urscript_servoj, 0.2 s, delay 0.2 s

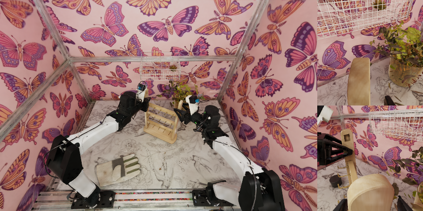R joints 11 69 46 19 -33 0, 364 -146 315, 73 68 -7, 68 -73 -5, 58. L joints -33 94 75 4 -4 1, 453 35 309, 86 -45 -25, -47 -88 -3, 30. Camera -129 -28 851, 69 -1 -72, -1 -100 0
servoj([0.1948, 1.2077, 0.7971, 0.3231, -0.5707, -0.0036]) # right
rq_move(93) # right
servoj([-0.5816, 1.6435, 1.3151, 0.0746, -0.0705, 0.0165]) # left
rq_move(171) # left

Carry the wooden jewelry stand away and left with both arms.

servoj([0.2096, 1.2175, 0.7927, 0.3394, -0.5460, 0.0000]) # right
rq_move(176) # right
servoj([-0.5667, 1.6478, 1.3231, 0.0951, -0.0584, 0.0135]) # left
rq_move(255) # left
